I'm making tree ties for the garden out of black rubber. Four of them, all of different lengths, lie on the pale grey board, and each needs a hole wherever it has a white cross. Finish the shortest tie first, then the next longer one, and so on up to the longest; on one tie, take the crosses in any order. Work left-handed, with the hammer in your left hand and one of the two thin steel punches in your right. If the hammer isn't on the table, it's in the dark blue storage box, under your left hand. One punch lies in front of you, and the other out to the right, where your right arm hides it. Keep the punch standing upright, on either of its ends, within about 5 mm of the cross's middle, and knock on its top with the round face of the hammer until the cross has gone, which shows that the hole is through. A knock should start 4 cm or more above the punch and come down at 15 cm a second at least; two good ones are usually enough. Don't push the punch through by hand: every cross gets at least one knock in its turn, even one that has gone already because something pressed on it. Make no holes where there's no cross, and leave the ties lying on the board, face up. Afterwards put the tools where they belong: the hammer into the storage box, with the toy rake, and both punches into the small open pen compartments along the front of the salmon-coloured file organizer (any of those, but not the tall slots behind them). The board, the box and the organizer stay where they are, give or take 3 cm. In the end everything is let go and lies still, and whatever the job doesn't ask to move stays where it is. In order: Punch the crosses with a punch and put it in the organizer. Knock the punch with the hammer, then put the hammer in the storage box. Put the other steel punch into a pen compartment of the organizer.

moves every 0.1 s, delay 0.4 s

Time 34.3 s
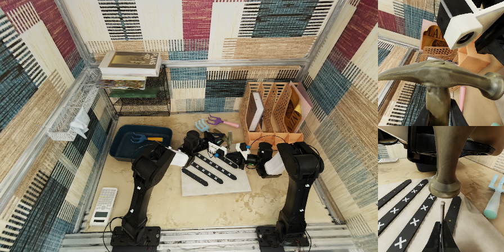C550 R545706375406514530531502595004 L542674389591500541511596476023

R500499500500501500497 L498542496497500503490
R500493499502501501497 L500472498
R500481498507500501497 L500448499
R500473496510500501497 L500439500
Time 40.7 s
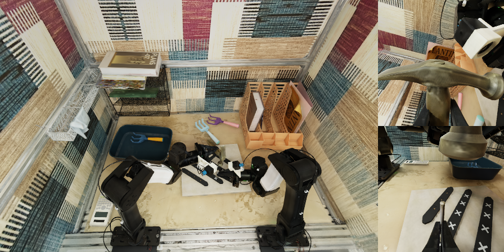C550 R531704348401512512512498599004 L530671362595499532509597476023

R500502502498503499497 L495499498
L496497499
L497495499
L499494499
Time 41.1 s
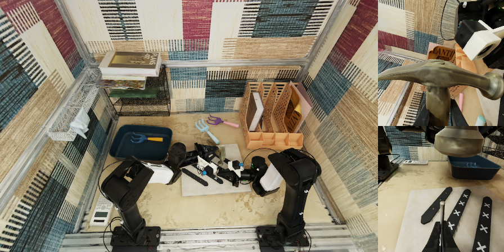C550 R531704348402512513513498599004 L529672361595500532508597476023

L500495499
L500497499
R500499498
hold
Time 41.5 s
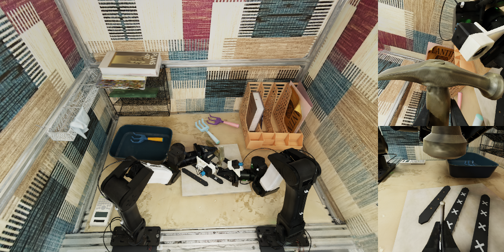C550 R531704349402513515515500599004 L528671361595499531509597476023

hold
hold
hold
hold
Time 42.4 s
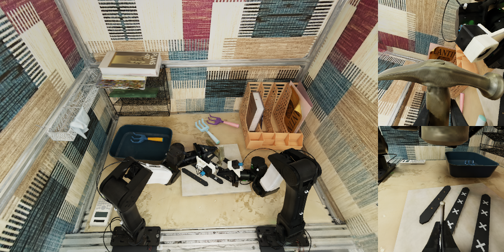C550 R531704349402513515515500599004 L528670361595499531509597477023

R500508501497499499497 L500529502
R500508501 L499554500
R500507501 L498576499
R499506501 L499526500
R499504502 L501462502
R499499502503499501497 L501446501
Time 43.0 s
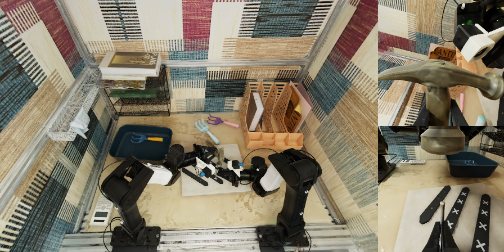C550 R531704349402513515515501599004 L528676361595498531509597477023

R499499502502499501497 L502439503
R499499502 L503489506
L503545506493500505490
L502587504490500506490
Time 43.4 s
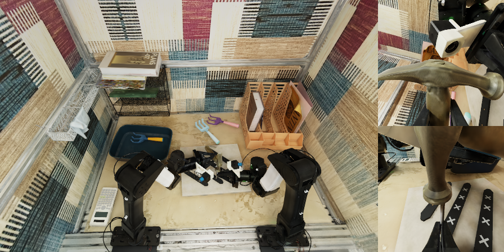C550 R531706349402515515516504599004 L528675360595497531510597478023

L498599499492500505490
R500497499502500501497 L499530499
R501490499505500502497 L501456502503500497490
R501481498508500503497 L502448503
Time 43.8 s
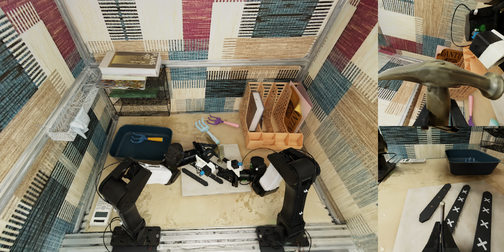C550 R531706349402514514515502599004 L528675361595497531510597479023

R502475495510500503497 L502444504
R495475501509504503497 L495472511498499502490
R487479507507508503497 L488504517493499506490
R480495514500512501497 L482521520492500506490
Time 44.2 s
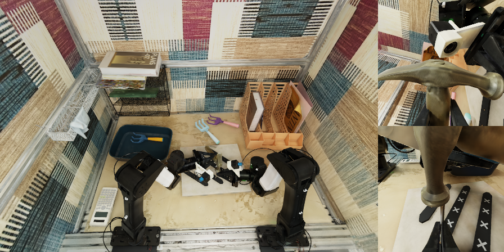C550 R531705349402513514515500599004 L528675360595496530511597478023

R478506521495516499497 L479520522494500504490
R486515523493515498497 L488516513496502502490
R495518520492512497497 L497517506497503502490
R502513515494509497497 L503514501497503501490
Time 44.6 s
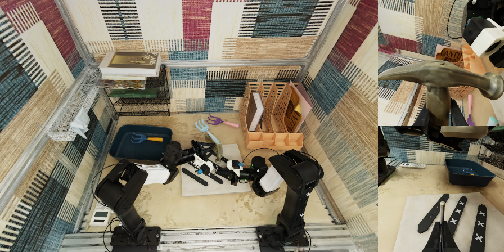C550 R527699348402508516516492598004 L524666363595496532511597479023

R502506510496507498497 L504510501498503501490
R502503508497505499497 L504508501
R502503506497504499497 L503509502
R502502505497504499497 L503509502
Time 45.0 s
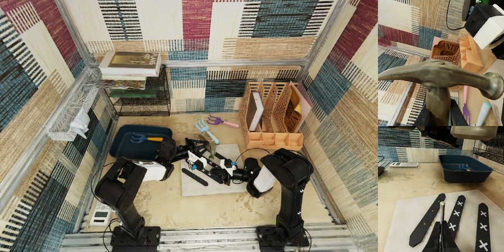C550 R523703352404512524524497597004 L520668367594498533510597478023

R502503505497504499497 L503509503
R502502504498503499497 L503507503
R501501503 L502502502
L501497501
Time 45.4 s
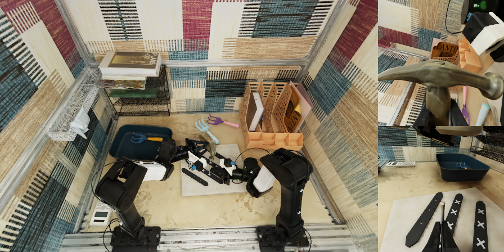C550 R523703353404512525525498597004 L520669366595498532510597478023

R500498501 L501496501
R500497500 L501496501
R500497500 L501498501
R500497500
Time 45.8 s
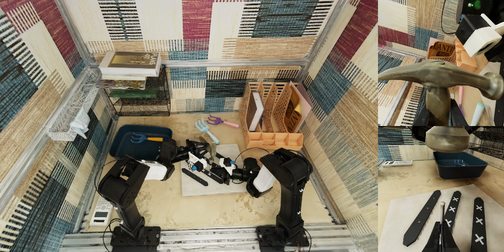C550 R523705354405514528528500596004 L520671367595499531508597476023

R500497500
R500497500
R500497500
R500497500
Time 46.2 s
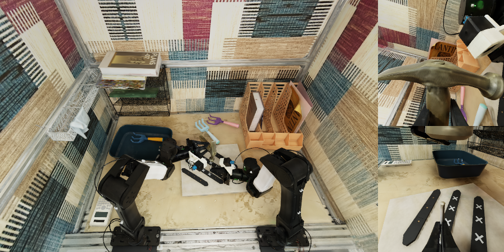C550 R523705354405515528528500596004 L520670367595499531509597477023

hold
hold
hold
hold
R499505500499500500497 L500514500
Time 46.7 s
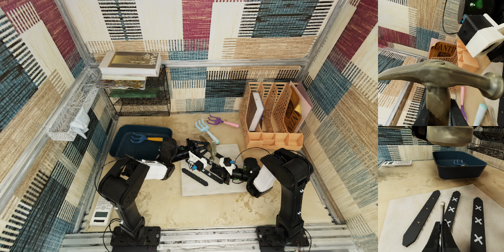C550 R523704354405514528528499596004 L521671367595499531509597476023

R499510501497500499497 L500527499
R499510501497500499497 L498552497
R500510500497500499497 L495570493
R500510499497500499497 L496520493
R500505500 L498461496
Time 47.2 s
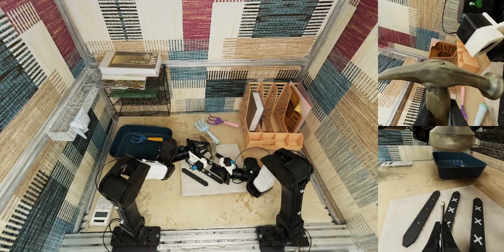C550 R523704355405514528528499596004 L521673368595498531509597477023

L498445496
L498438497
R499503499 L499487498
R500504499 L500541499494499504490
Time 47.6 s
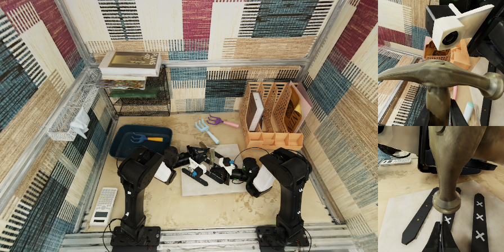C550 R523706355405516528529501596004 L521679368595497531510597476023

R500504499 L498583497491499506490
R500502499 L495595493493499505490
R500497499501500500497 L496527493
R500491499503500501497 L499454497505499499490
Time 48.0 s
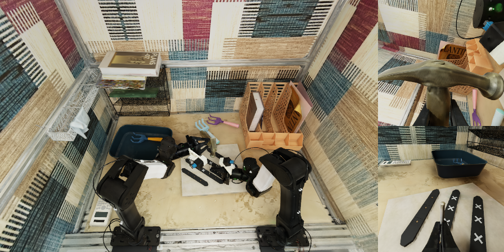C550 R523706355405515528529501596004 L521666368595492530514598482023

R501481497506500503497 L499447497
R502471496510500504497 L499442498
R494471501509500504497 L492468505
R487477506507500503497 L485500511494499505490
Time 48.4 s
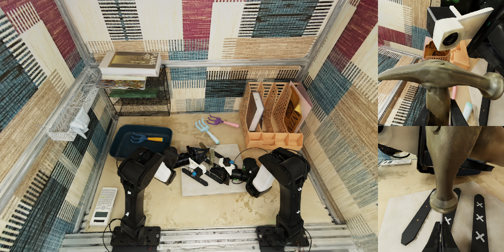C550 R523706355405515528529502596004 L521683367595498530510596475023

R480494512502500501497 L478518515492499505490
R477506518498501499497 L474517517494499504490
R484519515493502496497 L483515511497500502490
R493527509490503494497 L493514504497502502490
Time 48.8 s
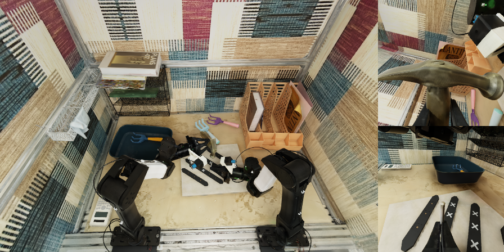C550 R521699355404508527527494596004 L519666369595494530512597480023

R499521504491503495497 L499509499498502501490
R500515502494502496497 L499503498
R500509502496502498497 L499501498
R500506502497502498497 L499501499
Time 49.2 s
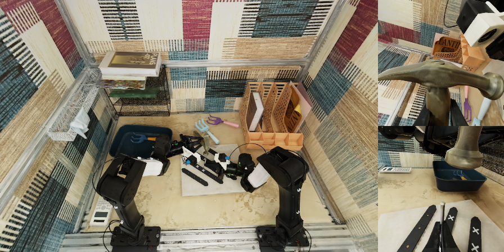C550 R516700359404509526526495597004 L513670373594498533511597477023

R500506502497502498497 L499502499
R500505502497502498497 L498502499
R500504501 L498502499
R499502501 L499502499
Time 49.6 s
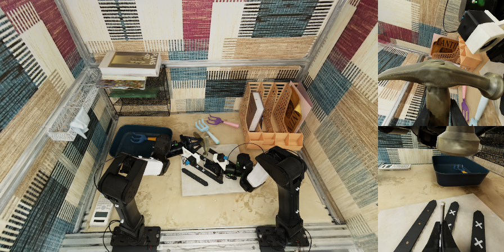C550 R516703359404512526526498597004 L513670373595498532510597477023

L500502499
L500502499
R500498500 L499502499
R500498500
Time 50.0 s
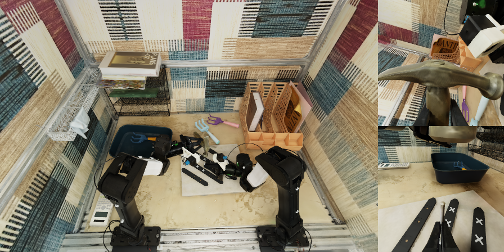C550 R516704360405514527527500596004 L513670373595498531510597477023

R500497500 L499502499
R500497500 L500502499
R500497500 L500502499
R500498500
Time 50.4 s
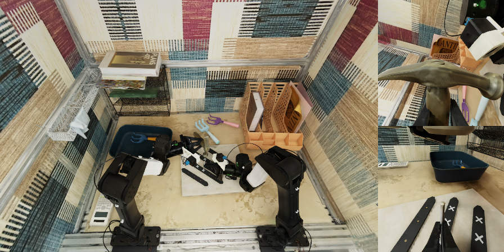C550 R516705360405514528528500596004 L513670373595498531510597477023

R500498500
R500498500
R500498500
R500498500
R500501500 L500513500
R500504500499500500497 L500527500
R499504500 L498551498
R500504500 L497568497
R500504500 L499515499503500499490
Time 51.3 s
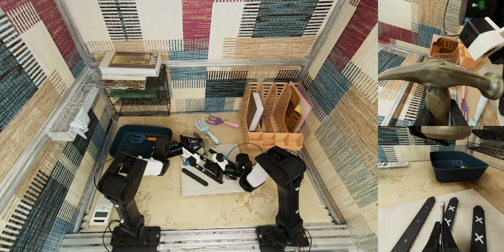C550 R516705360405514528528500596004 L513671372595498531510597476023

L501455502505500499490
R499497501503499501497 L501443502
L501433503503499501490
L501479505
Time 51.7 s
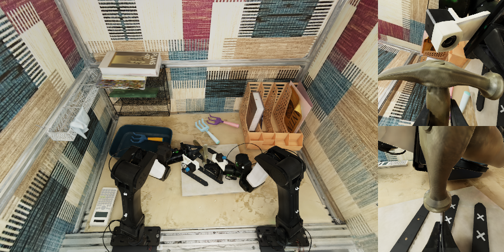C550 R516706360405516528529503596004 L513685371595497530511596475023

R500502499 L501532505497499502490
R500503498 L499573503495499503490
R500504499 L497586499497499502490
R501500498501500500497 L498518499
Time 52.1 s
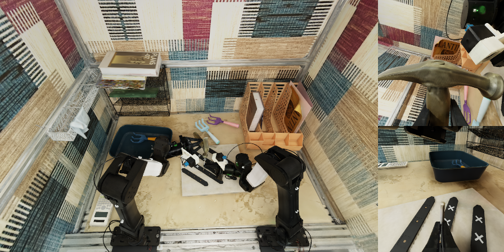C550 R516705360405514528529501596004 L513665371595494530512597481023

R500488499505500502497 L501453502507499499490
R501480498507500503497 L500445504501498502490
R502474497508500504497 L500440505503498501490
R495475502507501504497 L492463512502496501490
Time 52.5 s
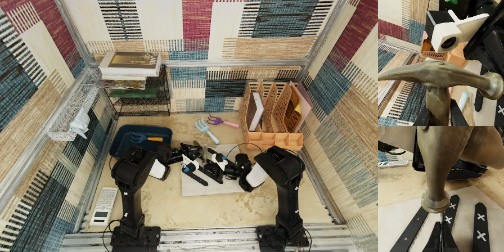C550 R516706360405516527528503596004 L513685371596497529511596475023

R487480507505501503497 L484491517497495503490
R480495512500501500497 L478507520496494503490
R476506518497501498497 L474507522499494502490
R484520515493502495497 L483504515502496501490
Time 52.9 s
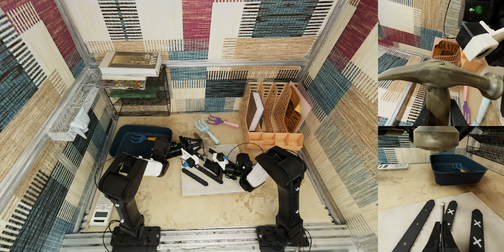C550 R516701360405510528528497596004 L513667371596495529512597479023

R493532510489503493497 L494505508
R500528504490503493497 L500504504
R501519502493503495497 L501501502503501500490
R501512502495503497497 L501498502504501500490
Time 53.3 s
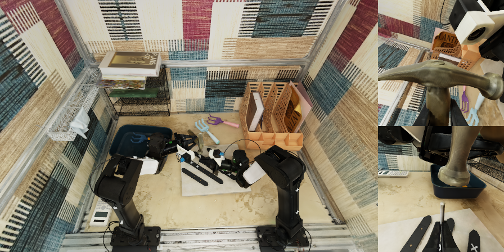C550 R508697364404506526525493597004 L505670377593499537511596475023

R500509503496503497497 L501497502504501500490
R500509502496502497497 L501498502503501500490
R500509502496502498497 L501498502503501500490
R500507501497502498497 L501498502503500500490
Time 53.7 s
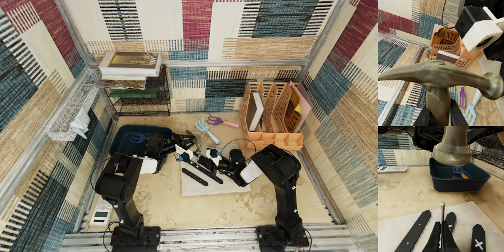C550 R508702365404511526526497597004 L505671377593499537511596474023

R500505501 L501496502
R500503500 L501496502
L500496502
L500497502
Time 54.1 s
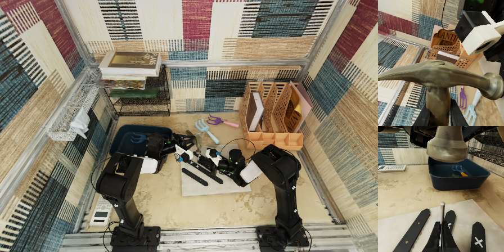C550 R508703365405513527527499596004 L505672377593499536511596475023

L500499502
hold
hold
hold
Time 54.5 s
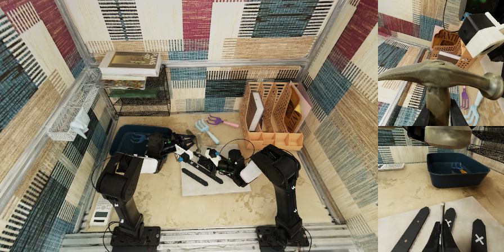C550 R508704365405514528528499596004 L505671378593498536511597477023

hold
R500504500499500500497 L500514500
R500508501498500499497 L500528500
R500508501 L498552497
R500505502 L496570492
R499501502 L497520492
R499501502 L500458495
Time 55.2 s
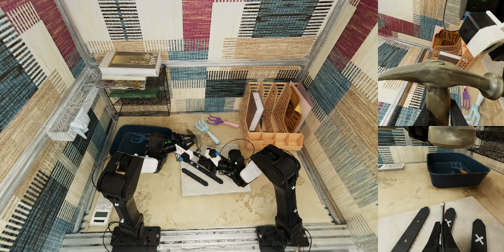C550 R508705365405515528528500596004 L505673379593498536511597477023

R499499502 L500444495
L499437496
L499485499
L499538499492500502490
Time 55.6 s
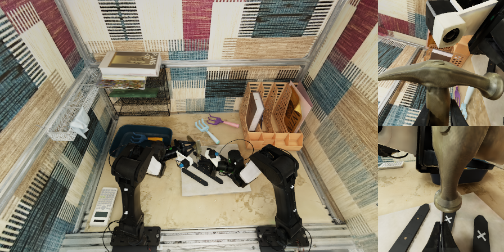C550 R508706365405516528528501596004 L505683378593498536511597476023

L498579497490500503490
L496592492492500502490
R501496500501500501497 L498526492
R501491499503500502497 L500454495503500499490
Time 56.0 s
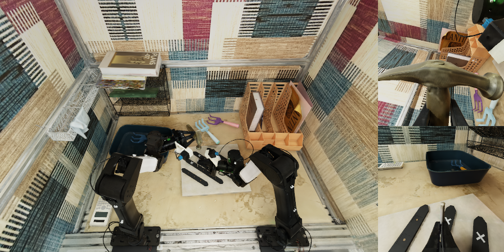C550 R508706366405516528528501596004 L505667379593493535513598484023

R502480498506500503497 L500446496
R502469497509500505497 L499440498
R495468502509500505497 L492466505
R487469507508500505497 L484498511492499502490
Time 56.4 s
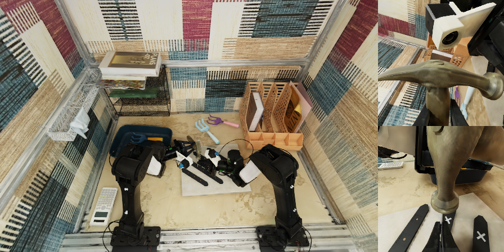C550 R508706366405516528528502596004 L505683378594497535511597477024

R480484513504500502497 L479516513490500503490
R476497517500500500497 L475518515492500502490
R484513513496500497497 L484516510494501501490
R493527507493501495497 L494515502496502501490
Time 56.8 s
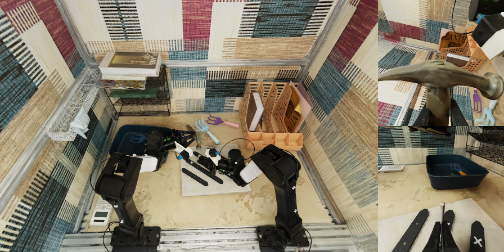C550 R507701366405512528528498596004 L504665379593494535513598483024

R500523501493501495497 L500509497497503500490
R501512500496501497497 L501504496498502500490
R500502500 L501502496
L501502496
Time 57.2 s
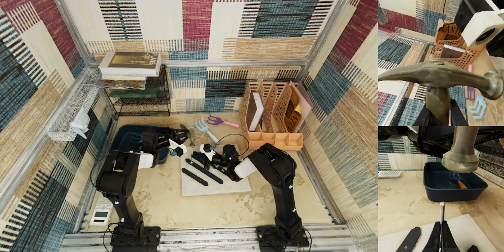C550 R500701371404511527527497596004 L497669384592498538512597478024

L500502497
L500502497
L500502497
L500502497
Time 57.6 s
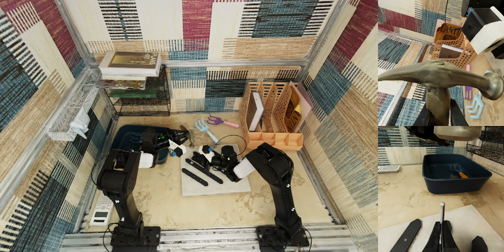C550 R501704371405514527528500596004 L497670384593498537511597478024

R499498500 L500502498
R500498500 L500502498
R500497500 L500502498
R500497500 L500502498
R500497500
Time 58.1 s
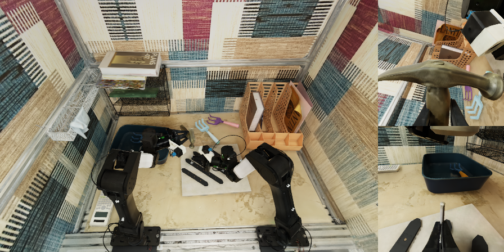C550 R501705371405515528528500596004 L497670384593498537511597478024

R500498500
R500498500
R500498500
R500501501500500500497 L500513500
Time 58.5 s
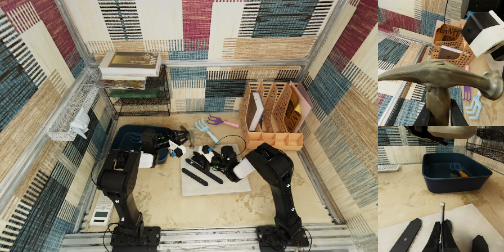C550 R501705371405515528528500596004 L497671383593498537511597476024

R499504501499500499497 L501527499
R499504501 L500551498
R499504501 L499571497
R500504500 L500521499
L501459502505500499490
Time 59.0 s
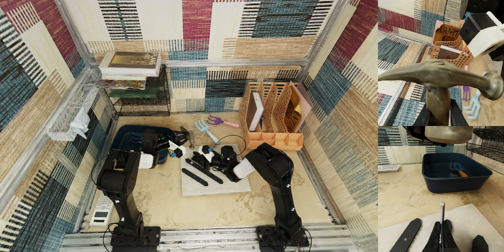C550 R501705371405515528528500596004 L497672383593498537511597477024

R500497502 L502443501
R500498501 L502435502503500500490
L502479504
L502531505497500502490
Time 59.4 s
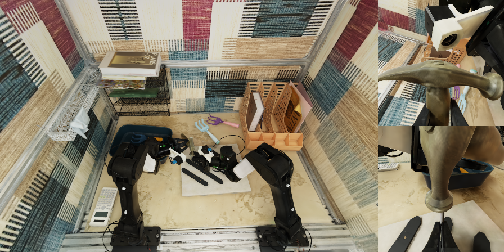C550 R501706371405517528528502596004 L497681382593498536512596474024

L501571502495500502490
R501502500 L499587498496500502490
R501498499501500501497 L500525498
R501491500503500502497 L501456502507500500490
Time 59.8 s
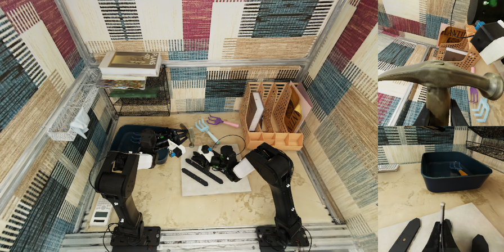C550 R501705371405516528528501596004 L497668383593495536513597480024

R501477499506500504497 L501444503
R502469497508500506497 L501437503504499501490
R509467502508500505497 L507459511
R515469507507500504497 L513486517497498502490
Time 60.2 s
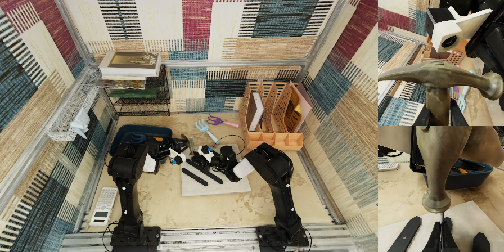C550 R501706371405516528528501596004 L497684382594499535512596473024

R524481516504499502497 L521502526495496502490
R530491523502499500497 L526504532497495501490
R528505524498499497497 L525510535498494501490
R521516520495497496497 L521514533499493501490
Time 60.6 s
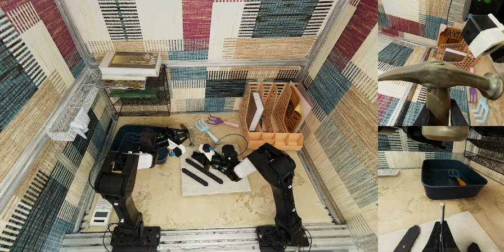C550 R501697372405509529529495596004 L498665383594496535512597479024

R510527510491496495497 L512515524500494501490
R503538502488496494497 L506513516502495501490
R501535497489497494497 L503506511503497501490
R501524496491497496497 L502500509504497500490
